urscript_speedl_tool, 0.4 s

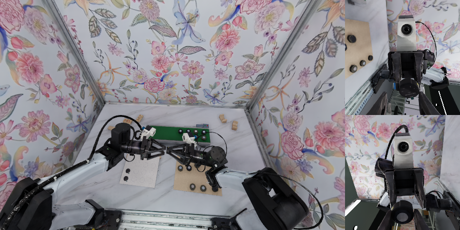R -10 570 287, -97 -14 18, -15 99 -4, 28. L -49 572 290, 98 18 -4, 18 -98 2, 43. Camera 809, -1 76 65, 100 1 0

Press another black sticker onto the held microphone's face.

speedl(in_tool([0.000, 0.000, 0.000, 0.00, 0.00, 0.00]), a=5) # right
rq_move(195) # right
speedl(in_tool([0.000, 0.000, -0.011, 0.00, 0.00, 0.00]), a=5) # left
rq_move(137) # left
